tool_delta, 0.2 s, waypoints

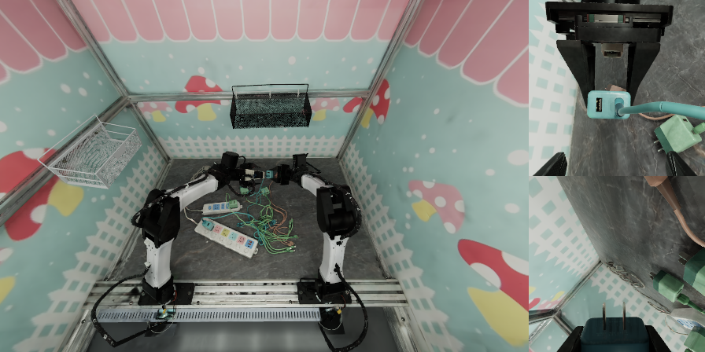R 38 680 569, -76 49 44, -2 65 -76, 40. L -35 646 535, 76 51 40, -2 64 -77, 69. Camera 795, 0 77 63, 100 0 0

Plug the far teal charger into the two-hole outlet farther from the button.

R502502501499500501460 L499499499500500500501
